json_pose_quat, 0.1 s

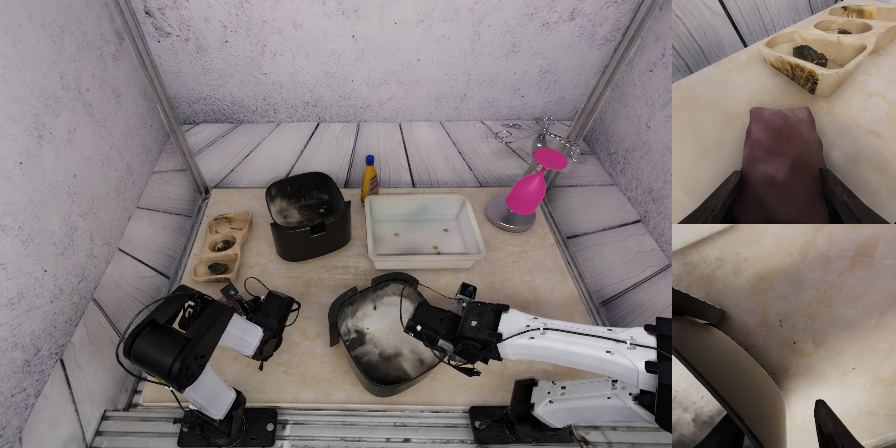R 162 -170 102, 47 -12 -87, -38 -92 -8, 46. L 267 329 29, 63 59 -50, 69 -72 1, 53. Camera -176 53 880, 65 2 -76, 0 -100 -3
{"right": {"position": [0.162, -0.170, 0.102], "rotation": [0.010, 0.948, -0.197, 0.252], "gripper": 0.046}, "left": {"position": [0.267, 0.329, 0.029], "rotation": [0.180, -0.803, -0.327, -0.464], "gripper": 0.053}}

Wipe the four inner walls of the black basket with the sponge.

{"right": {"gripper": 0.047}, "left": {"position": [0.259, 0.339, 0.025], "rotation": [0.205, -0.794, -0.327, -0.471], "gripper": 0.013}}
